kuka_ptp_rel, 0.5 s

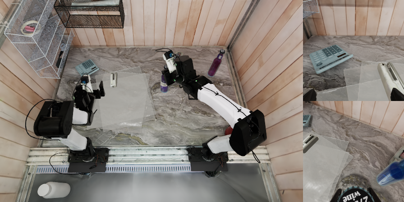R joints 31 79 62 -16 1 -1, 368 -92 228, 72 42 -55, 51 -86 0, 30. L joints 0 91 14 65 0 0, 375 311 108, 98 2 -20, 2 -100 0, 95. Camera -165 -12 924, 46 -1 -89, -1 -100 0

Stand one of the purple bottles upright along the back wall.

R: PTP_REL {A1 -12.41, A2 -3.82, A3 -2.40, A4 -1.56, A5 -6.01, A6 -3.35}
R: GRIP(0.0)
